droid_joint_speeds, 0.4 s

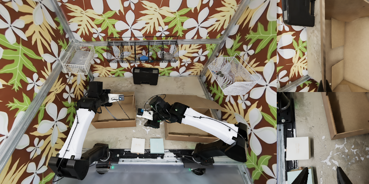R joints 57 82 73 -48 -15 -21, 162 27 208, 6 59 -81, 99 -13 -3, 44. L joints -6 65 70 -50 10 83, 314 246 271, 66 -23 -71, -74 -3 -68, 4. Camera -103 47 878, 59 4 -80, 2 -100 -4

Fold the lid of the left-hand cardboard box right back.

[0.13, 0.31, 0.13, 0.22, -0.06, -0.05, 0.52, -0.03, 0.31, 0.58, -0.60, 0.03, -0.07, 0.99]
